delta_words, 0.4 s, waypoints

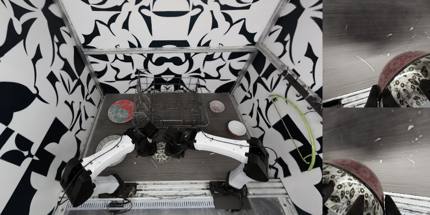R 45 761 276, -29 96 4, 94 29 -15, 26. L -51 764 283, 28 96 3, 96 -28 2, 5. Camera 885, 0 78 63, 100 0 0

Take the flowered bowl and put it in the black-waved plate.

R right 40 up 50 tipaway 3 ccw 3 tipright 8 close 1 L left 2 near 8 tipnear 2 cw 1 close 5
